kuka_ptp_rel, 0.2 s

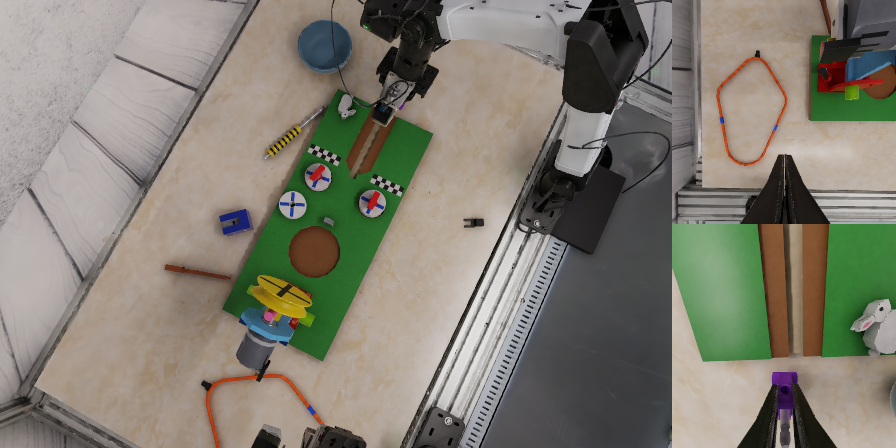R joints -5 116 87 -64 -9 -93, 371 -312 58, -2 17 -99, 100 -5 -3, 15. L joints -2 63 62 -66 0 -3, 241 301 195, 41 0 -91, 2 -100 1, 0. Camera 318 72 845, 6 -12 -99, -89 -46 0

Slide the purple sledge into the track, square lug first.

R: PTP_REL {A1 -0.58, A2 1.31, A3 -0.45, A4 1.38, A5 -0.08, A6 -1.18}
R: GRIP(0.0)
